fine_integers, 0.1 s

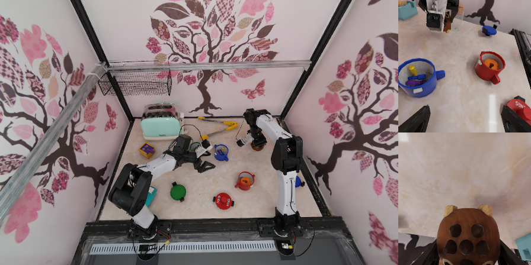R 428 -284 100, 3 -33 -94, 97 23 -5, 64. L 291 10 145, 9 -89 -45, -96 -19 19, 82. Camera -139 68 879, 65 0 -76, -2 -100 -1
42770,-28394,10017,17849,22700,-3641,6444,29090,974,14489,17450,-12737,8853,8247

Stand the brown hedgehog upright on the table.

46268,-31253,7708,16728,21177,-4623,2334,29090,973,14489,17450,-12737,8853,8318
